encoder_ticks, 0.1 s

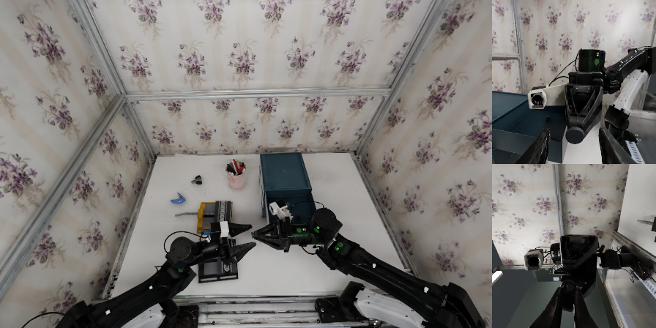R joints 40 59 32 25 -47 92, 155 -5 290, 4 100 -1, -4 0 -100, 10. L joints -44 56 18 52 35 -11, 155 20 289, 18 -96 20, -98 -18 3, 48. Camera -114 34 904, 66 -2 -75, -5 -100 -2
2499,2721,2415,2336,1510,3097,10,1553,2684,2257,2644,2447,1921,48

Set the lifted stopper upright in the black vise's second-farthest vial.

2499,2721,2415,2336,1510,3097,6,1553,2684,2257,2644,2447,1921,13
